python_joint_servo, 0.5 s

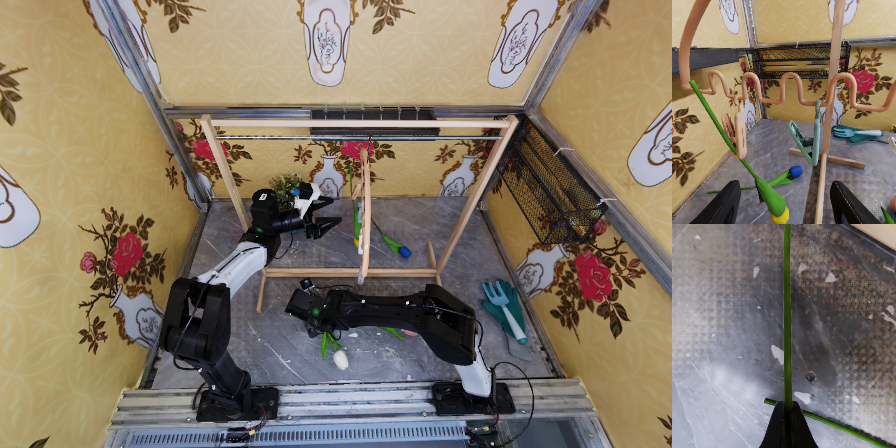R joints 69 119 86 -40 17 39, 211 99 50, 38 14 -92, 45 -89 5, 4. L joints -15 96 66 28 58 5, 401 54 314, 30 -96 -2, -95 -29 -6, 65. Camera -129 62 894, 64 -2 -77, -2 -100 1
right.servo_j([1.203, 2.079, 1.501, -0.702, 0.289, 0.673])
right.gripper.move(0.004)
left.servo_j([-0.255, 1.671, 1.144, 0.492, 1.014, 0.085])
left.gripper.move(0.065)

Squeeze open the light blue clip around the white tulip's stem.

right.servo_j([1.204, 2.048, 1.537, -0.712, 0.293, 0.673])
right.gripper.move(0.000)
left.gripper.move(0.066)
